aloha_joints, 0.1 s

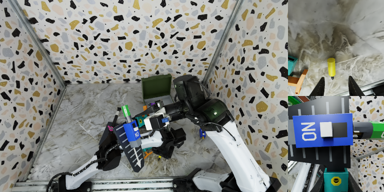R joints 34 71 100 -66 -55 -71, 134 -50 449, -6 93 -36, 75 27 60, 34. L joints -71 146 132 -76 2 -44, 155 -163 44, -2 -3 -100, -45 -89 3, 36. Camera -119 -55 884, 64 -2 -77, -3 -100 0
[-1.247, 2.541, 2.304, -1.320, 0.034, -0.774, 0.39, 0.586, 1.245, 1.737, -1.157, -0.963, -1.245, 0.36]

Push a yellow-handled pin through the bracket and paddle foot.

[-1.254, 2.555, 2.240, -1.269, 0.006, -0.780, 0.39, 0.586, 1.245, 1.737, -1.157, -0.963, -1.245, 0.00]
